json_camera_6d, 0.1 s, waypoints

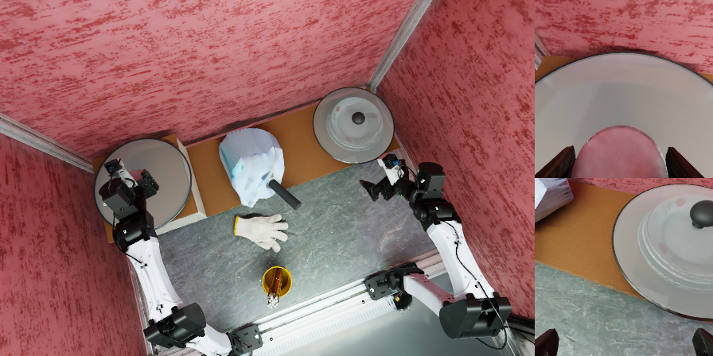R 354 -15 899, -50 -42 76, 77 -62 16, 96. L -413 0 844, -38 -53 76, 88 -45 12, 69. Camera 1064, -1 -26 -97
{"right": {"position": [0.354, -0.015, 0.899], "rotation": [-0.404, -0.663, -0.630, 0.765, -0.622, 0.165], "gripper": 0.096}, "left": {"position": [-0.413, 0.000, 0.844], "rotation": [-0.278, -0.716, -0.640, 0.883, -0.453, 0.124], "gripper": 0.069}}

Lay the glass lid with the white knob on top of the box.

{"right": {"position": [0.354, -0.015, 0.900], "rotation": [-0.405, -0.662, -0.631, 0.764, -0.624, 0.165], "gripper": 0.097}, "left": {"position": [-0.411, 0.004, 0.847], "rotation": [-0.303, -0.724, -0.620, 0.876, -0.468, 0.118], "gripper": 0.030}}
